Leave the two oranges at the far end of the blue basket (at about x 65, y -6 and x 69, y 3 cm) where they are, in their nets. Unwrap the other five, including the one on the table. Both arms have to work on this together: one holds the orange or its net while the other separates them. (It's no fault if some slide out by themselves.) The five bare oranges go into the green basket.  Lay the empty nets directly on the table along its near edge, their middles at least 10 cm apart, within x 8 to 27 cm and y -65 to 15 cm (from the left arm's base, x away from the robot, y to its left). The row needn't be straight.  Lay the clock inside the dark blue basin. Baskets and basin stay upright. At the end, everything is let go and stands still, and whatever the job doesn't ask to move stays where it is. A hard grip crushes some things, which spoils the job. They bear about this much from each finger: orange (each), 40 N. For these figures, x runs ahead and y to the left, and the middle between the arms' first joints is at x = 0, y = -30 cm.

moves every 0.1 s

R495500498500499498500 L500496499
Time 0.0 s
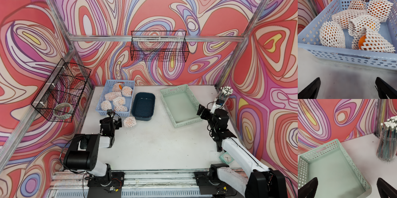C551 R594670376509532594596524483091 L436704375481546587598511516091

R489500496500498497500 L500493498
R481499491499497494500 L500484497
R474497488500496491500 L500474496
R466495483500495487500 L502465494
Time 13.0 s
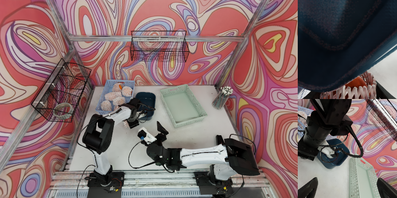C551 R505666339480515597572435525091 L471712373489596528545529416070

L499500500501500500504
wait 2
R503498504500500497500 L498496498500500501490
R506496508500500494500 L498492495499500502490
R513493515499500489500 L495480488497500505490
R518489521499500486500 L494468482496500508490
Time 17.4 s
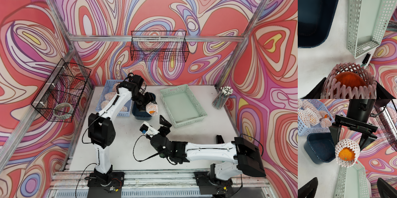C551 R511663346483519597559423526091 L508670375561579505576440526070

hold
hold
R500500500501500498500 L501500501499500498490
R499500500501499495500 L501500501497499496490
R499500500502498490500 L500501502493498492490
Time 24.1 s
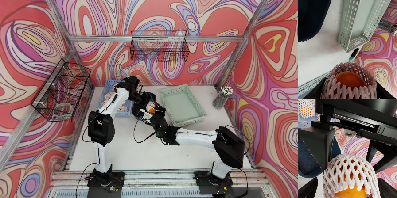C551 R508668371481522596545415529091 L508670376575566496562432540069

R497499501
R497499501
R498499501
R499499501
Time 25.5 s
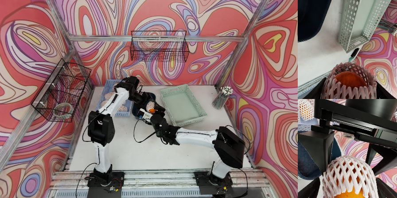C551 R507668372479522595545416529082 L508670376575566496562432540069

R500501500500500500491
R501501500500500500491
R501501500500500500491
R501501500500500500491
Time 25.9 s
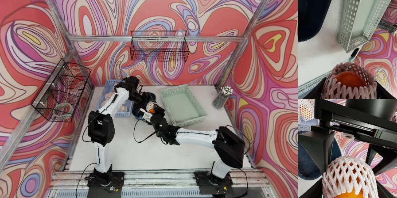C551 R507668372479522595546416530069 L508670376575566496562432540069

R501501500500500500491
R501501499500500500491
R501501499500500500495
R501502499500500500495
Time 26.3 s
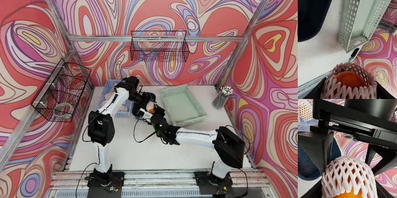C551 R507668372479522595546416529067 L508670376575566496562432540069

R501501499500500500495
R501502499500500500506
hold
hold
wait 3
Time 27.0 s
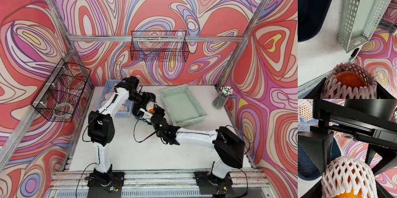C551 R507668372479522595546416529067 L508670376575566496562432540069

hold
hold
hold
hold
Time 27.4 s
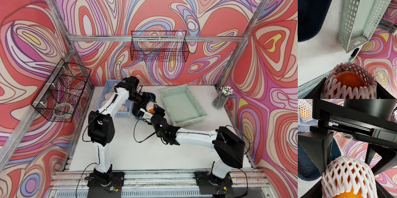C551 R507668372479521595546416529067 L508670376575566496562432540069

hold
R501501498 L500500501
R501501497
R502500495498502505500 L499500503
R502500493497503511500 L499501504
R504499491496504513500 L499500505
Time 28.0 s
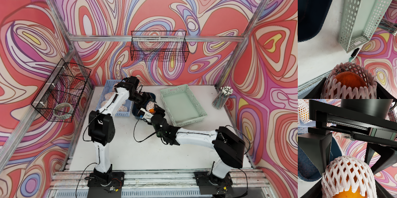C551 R507668372479521595551419530067 L508671376575566495562433541069

R505498489497504512500 L498500506
R505496487498503505500 L498499508
R505496486499502500500 L497499511503499500490
R506495486501500493500 L497499515504499500490
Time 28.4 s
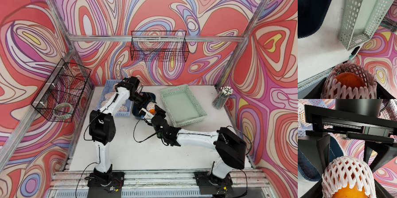C551 R508668370478522595556423530067 L509671374575565492562434543069

R506496484503499486500 L496500517505498500490
R505497483504498481500 L494502520506498501490
R504498482504497477500 L491504522507497502490
R503499483504497477500 L490505525508496504490
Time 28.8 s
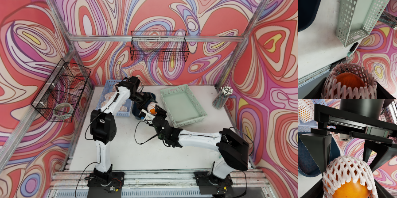C551 R509666368479520596548417528067 L511669373578562488560432543069

R502501482503497479500 L489506526508495505490
R501502482501497485500 L487509528508494506490
R501504482499498490500 L486510529508494506490
R500505483497500498500 L486511530509493506490
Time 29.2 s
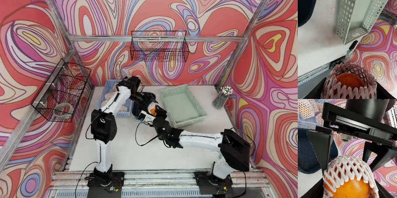C551 R510665367480519596542413526068 L511669372578561486560433543069

R500504484496501505500 L486510531510493506490
R501504484496501505500 L486509532511493506490
R501503485497501503500 L486509532512493505490
R501501486497501502500 L487508534512493505490
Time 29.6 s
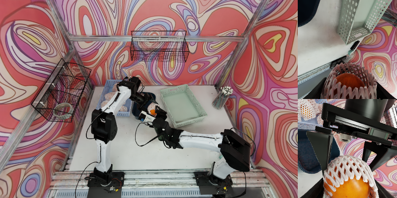C551 R509666367479520596545415528068 L511670371577562485562435544069

R501501487 L486507534512493504490
R501501487 L487507534512493504490
R501500487 L487506534512493504490
R501500488 L487506533512493504490
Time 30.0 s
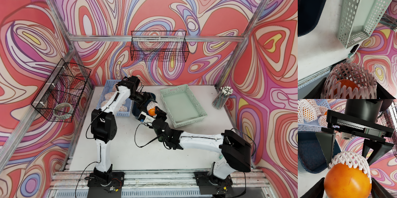C551 R508666365478521595547417529068 L509670376576564490561433543069

R503501492 L490504522508495503490
R505501496499502498500 L494503514505497503490
R506501496499502498500 L495503511504498503490
R505501496499502497500 L494503510504498503490
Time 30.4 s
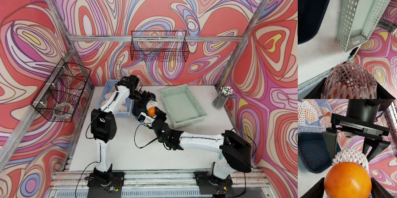C551 R508666364478521595547417529068 L509671378576564493561432541069

R505501496500502497500 L494503509503498503490
R505501496500502498500 L494504509503498503490
R505500496500502498500 L494504509503498503490
R505500496500502498500 L494503509503498503490
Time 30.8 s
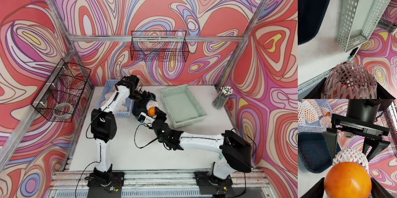C551 R508666364478521595547417529068 L509671378576564493561432541069

R505500497500502497500 L494503508503498503490
R505500497500502497500 L494503508503498503490
R505500497499502497500 L494503508503498503490
R505500497499502497500 L494503508503498503490
R505500496499502497500 L494503508503498503490
R505500496500502497500 L494503508503498503490
R505500497500502497500 L494503508503498503490
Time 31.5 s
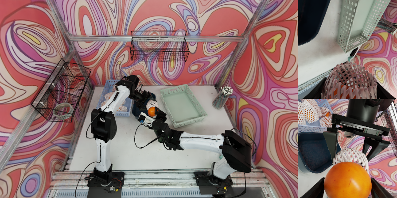C551 R508666364478521595547417529068 L509671379576565494561432541069

R505500497499502497500 L495503507503498502490
R505500497499502497500 L495503506502498502490
R505499497 L498503501
R505497498 L500503497
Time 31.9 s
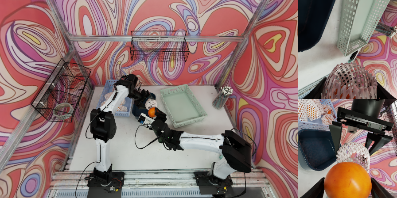C551 R509668364478523595545416531068 L507671382575566498561431539069

R504494498 L502503495
R503493498 L502503495
R503492498 L502503494
R503492498502502502500 L502503494
R503492498502502502500 L502503494
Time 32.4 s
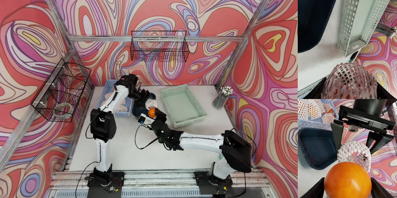C551 R509669363478524595544416531068 L507671382575566499561431539069

R503491498502502502500 L502503494
R502490499502502502500 L502502493497501500490
R502489499502502502500 L502502493497501500490
R502489499502502502500 L502502493497501500490
R503488494502502502500 L502503495497501500490
R504487490502502502500 L501503498497501500490
R510487485500502501500 L500504503497501500490
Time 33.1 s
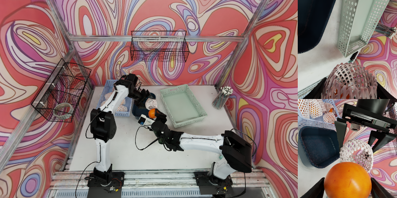C551 R509669362479525595542415532068 L507670383575566499561431538069

R515485483499502501500 L499506507496501500490
R525488496494502500500 L499509505496501500490
R532495509489501499500 L499510501495501501490
R540506528481500498500 L501508495495501500490
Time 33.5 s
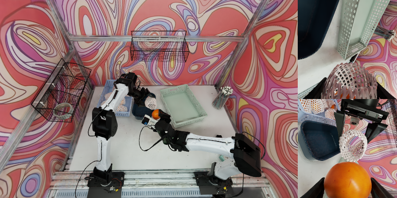C551 R516668362480532593541417537068 L506671387575566500561431539069

R546513542474500497500 L502505494496502500490
R546515548467499501500 L502505493496502500490
R541514547464498506500 L502505494496501500490
R537521545460499512500 L504507490498504502490
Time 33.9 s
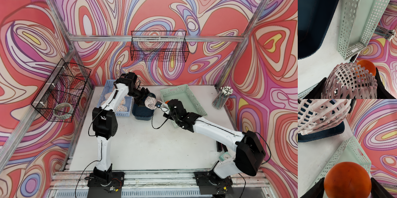C551 R536671381486556581546431556068 L506671387575566500561431539069

R536531542456499515500 L506508487499506504490
R534534536455500520500 L510512480502511507490
R531530531457502524500 L513514475505515511490
R522526520462504527500 L519519464509523516490
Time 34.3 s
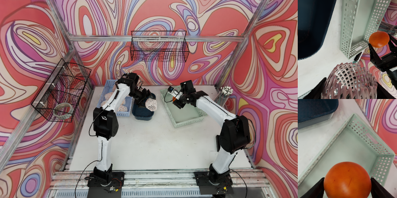C551 R553681400480581555562466571068 L508673383571570497568433529069

R514525513465505530500 L522522456513529520490
R506532504474503523500 L522524451516535523490
R501539502483500515500 L520525449519539524490
R495543496491497509500 L517524450520541525490
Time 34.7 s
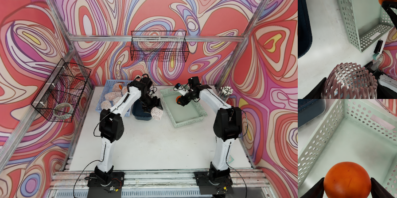C551 R560692405468587538571496570068 L518678370554583488583445492069

R491545496495497506500 L514522452521542525490
R491542498498497505500 L512521453520543524490
R491535503501497504500 L511521454520544524490
R492523506503498504500 L510520456520544524490
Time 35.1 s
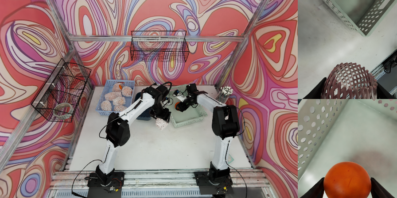C551 R560707403466588533570500571068 L527684356531594489578468446069

R491514507503498504500 L509521458519545524490
R492505507503498504500 L508522460518545524490
R492502504501498504500 L508524462518545524490
R493501501500498503500 L507525465518544525490
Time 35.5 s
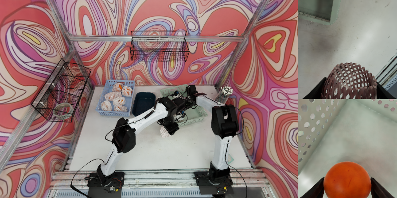C551 R559709405465587536570499571068 L534688342511599498548493412069

R493502499499498503500 L506523468518544525490
R494502499499498503500 L502521474516541524490
R494502499499498503500 L499518481515538522490
R494503498498498502500 L499518485512529518490
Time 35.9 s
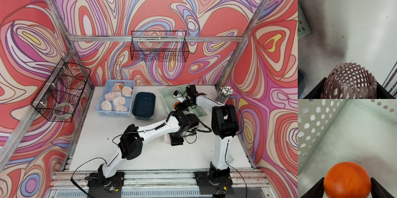C551 R559709405465586536570499571068 L539694332496599513508513401069

R493503498498498502500 L499520485510521515490
R494503498498498502500 L497529489506512511490
R495502498498498502500 L495538492504507509490
R495502498498498502500 L494542495502503507490
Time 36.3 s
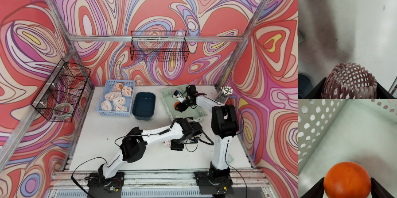C551 R559709405465586536570499571068 L540700329491598518494518402069

R494502498498498502500 L496541498502502505490
R494502498498498502500 L497533498502502504490
R495502498498498502500 L497526498502502504490
R495502498498498502500 L497517498502502504490
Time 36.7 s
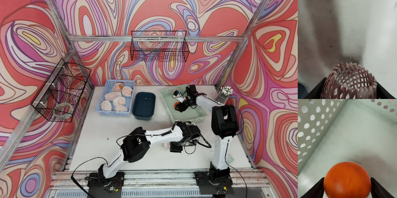C551 R559709405465586536570499571068 L540708329491598519494519402069

R495502498498498502500 L495512497502501504490
R494502498498498502500 L493511496501501505490
R494502498498498502500 L491510495501501506490
R495502498499498502500 L490510495501501506490
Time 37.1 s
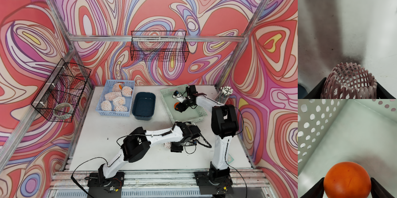C551 R559709405465587536570499571068 L541708330492598520494519402069

R496500499 L490510495501501506490
R496500499 L490510495501501506490
R496500499 L490509494501501506490
R496500499 L490509494501501506490
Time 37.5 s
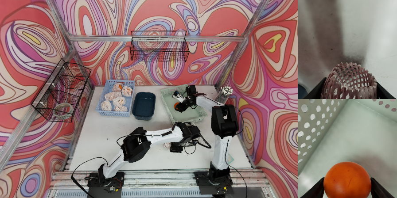C551 R559709405464586535570499572068 L541709329491598520494520402069

R496500499 L492507495500501505490
R496500499 L494505496500501504490
R497501499 L494505496500501504490
L494505496500501504490
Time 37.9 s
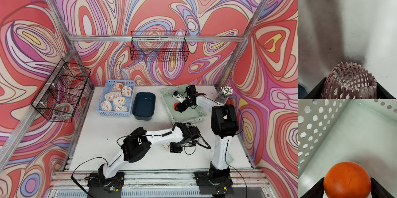C551 R558709404463586535569501572068 L540709329491597520493520402069

L494505496500501504490
L494505496500501504490
L494505496500500504490
L495503497500500503490
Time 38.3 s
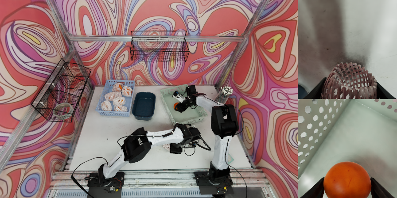C551 R558709404463586535569501572068 L540711328489597521492520402069

L496501499
L497500500
L497500500
L497500500
L497500500
L498499500
L498499500
L498499500
R500499500500500500516 L498499500500500500516
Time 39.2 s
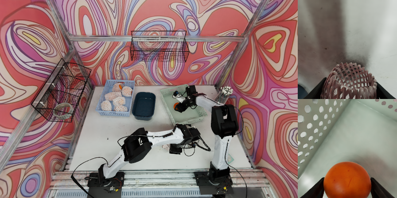C551 R558710404463586534569501572070 L539711328488597521491520402071

R500499500500500500516 L498499500500500500516
R500499501500500500511 L499498500500500500512
L500497501
L501497501
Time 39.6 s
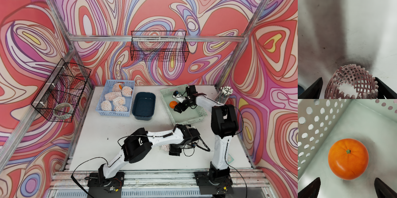C551 R558709404462586535569501573083 L539712328487597521491520402084

L501497501
L501497501
L501497501
R502496498 L501491500
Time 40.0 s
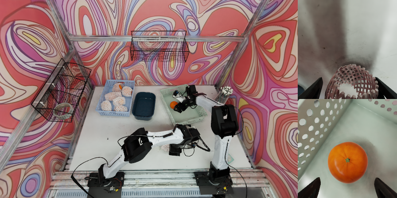C551 R558709405462586535569501573083 L539712328487597521491520402084

R503491497 L502486498
R506477494 L504472495
R509462491 L507458493
R515449483 L504450493
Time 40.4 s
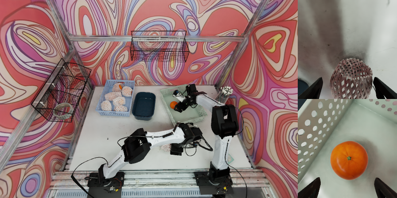C551 R558706403462587533568502573083 L541704327488597521490520403084

R519439476 L495449494
R528446464498512500500 L479458502500491500500
R532459456494524499500 L468464509500483498500
R540480438489536499500 L453469521501474493500
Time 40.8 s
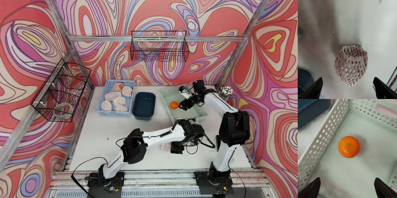C551 R564689395465586537575502566083 L536696327485597520496520402084

R548496427486545498500 L442470532503467489500
R554502422486551498500 L434473541505462486500
R558500424489554498500 L438477546507460482500
R559499426491555497500 L439482547509459481500
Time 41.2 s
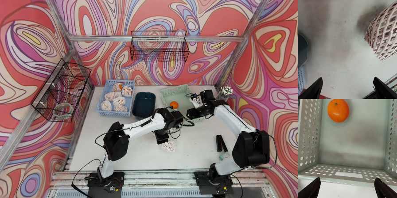C551 R577688371482591537596508527083 L512691340484597518534522409084

R559501424492556497500 L440485548509459481500
R558503422492556497500 L441486549510460482500
R559505419492556497500 L441485549511460482500
R559505417492557496500 L440485549512461483500
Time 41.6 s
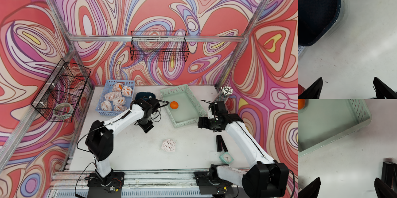C551 R592687349501593537597508477083 L488689355486597518572523434084

R558506415493556496500 L439485549513461484500
R555507415493554495500 L439484550514462484500
R553509415493552495500 L438485550514462485500
R544509426493544495500 L438485550515462486500
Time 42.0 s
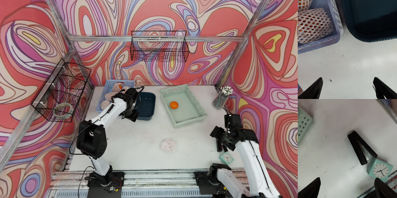C551 R608686327519593530572507431083 L464688369487597521594519472084

R536509435493536495500 L437484551516462487500
R524508452493525495500 L439483554517463488500
R517508465493517496500 L440484557517464489500
R512507473494512496500 L446487552516468490500
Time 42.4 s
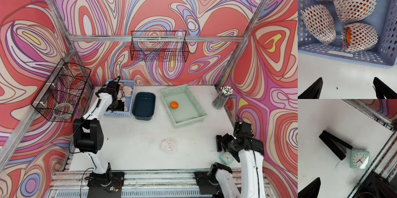C551 R615686316527594522552505415083 L441686382484595526598513513084

R511506476496510496500 L452488547515471492500
R510506479496508496500 L464488538513477493500
R507506484496505497500 L472487533512481494500
R505506487495503497500 L479488527511485495500
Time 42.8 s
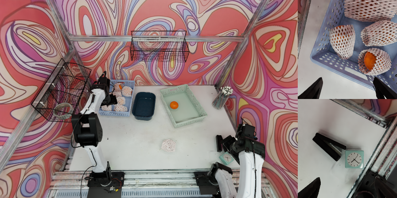C551 R617686313529593520547505412083 L429685391481594529593507536084

R503506489496502497500 L481488524510488496500
R503506489496502497500 L488489519509492497500
R503505489496502497500 L493490516508495497500
R504505489496502497500 L497490512507497498500
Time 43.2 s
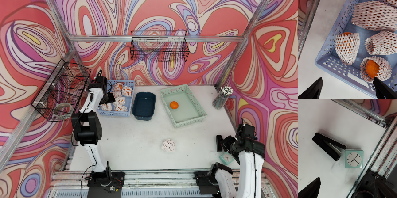C551 R617686313529593520547505412083 L425685394480594529590505543084

R504505489496502497500 L498490512507498498500
R504505490496502497500 L498490512507498498500
R504505490496502497500 L498490512507498498500
R504505490496502497500 L498490512507498498500
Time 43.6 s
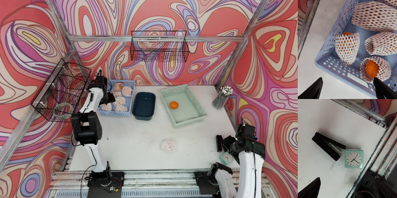C551 R617686312529593520547504412083 L425685394480594530590505544084

R504505490496502497500 L498490512507499498500
R504505490496502497500 L498490512506499498500
R504505490496502497500 L498490512506499498500
R503504491497502497500 L498490511506499499500
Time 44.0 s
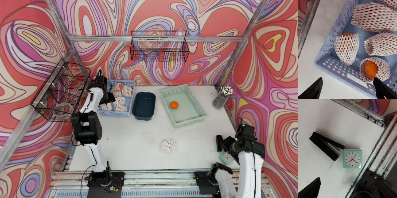C551 R617687311530594518546502411083 L425685394481593530590504544084

R503502493498502498500 L498491510506499499500
R502501496 L498491510506499499500
R501501497 L498492510506499499500
R501501498 L498491510506499499500
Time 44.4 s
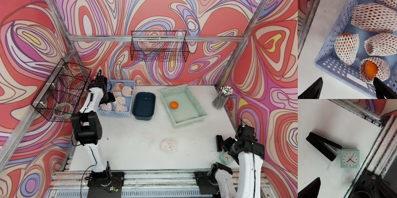C551 R618688310531593517545501411083 L425685394481593530590504544084

L498491510506499499500
L498492510506499499500
L498492510506499499500
L498492510506499499500
L498492509506499499500
L498492509506499499500
L498492508505499499500
L498493507504499498500
